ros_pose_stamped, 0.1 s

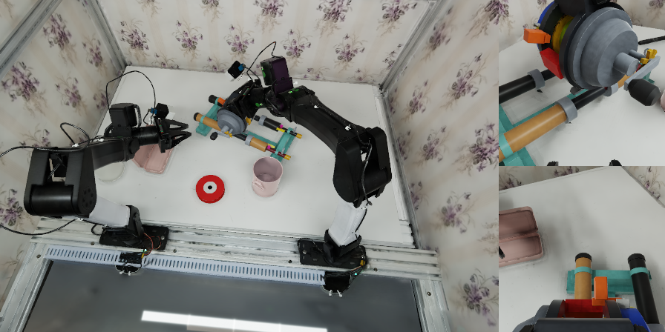R 392 42 225, 34 80 -50, 92 -39 1, 56. L 314 186 152, 44 -86 -25, -89 -46 1, 29. Camera -188 -47 839, 50 3 -87, 9 -100 2
right_pose: {position: {x: 0.3916, y: 0.0424, z: 0.2249}, orientation: {x: -0.721, y: -0.482, z: -0.417, w: 0.274}}
right_gripper: {position: 0.0559}
left_pose: {position: {x: 0.3141, y: 0.1862, z: 0.1522}, orientation: {x: 0.676, y: -0.407, z: 0.523, w: 0.323}}
left_gripper: {position: 0.0288}

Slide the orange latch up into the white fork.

right_pose: {position: {x: 0.3919, y: 0.0420, z: 0.2248}, orientation: {x: -0.722, y: -0.482, z: -0.416, w: 0.271}}
right_gripper: {position: 0.0435}
left_pose: {position: {x: 0.3140, y: 0.1861, z: 0.1523}, orientation: {x: 0.675, y: -0.408, z: 0.523, w: 0.323}}
left_gripper: {position: 0.0276}
